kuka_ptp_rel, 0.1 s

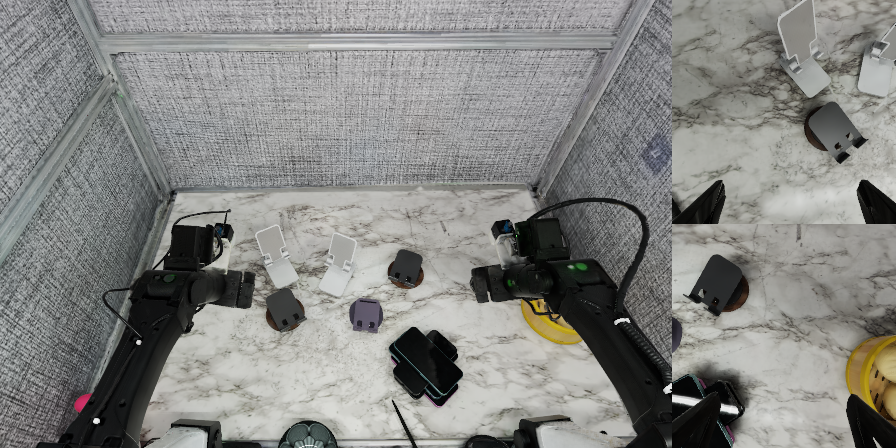R joints 6 68 59 -49 -2 -3, 298 -271 188, 52 7 -85, 15 -99 2, 90. L joints -4 65 58 -49 3 5, 291 276 198, 55 -10 -83, -18 -98 0, 91. Camera -140 57 896, 64 0 -77, -1 -100 -1

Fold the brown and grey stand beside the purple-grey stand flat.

R: PTP_REL {A1 -0.63, A2 -0.36, A3 0.01, A4 -0.08, A5 -0.30, A6 -0.30}
R: GRIP(90.0)
L: GRIP(92.0)
